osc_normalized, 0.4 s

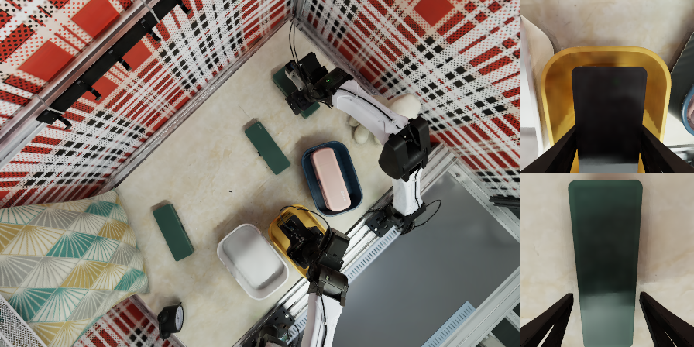R 517 -353 29, 26 -4 -96, -9 -100 1, 85. L 174 -10 84, 26 -3 -97, -6 -100 1, 68. Camera 400 -42 882, 2 -2 -100, -69 -72 0

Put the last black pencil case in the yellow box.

[0.000, 0.002, -0.007, 0.000, 0.000, 0.000, -0.89, -0.001, -0.002, -0.001, 0.002, -0.003, -0.005, -0.25]
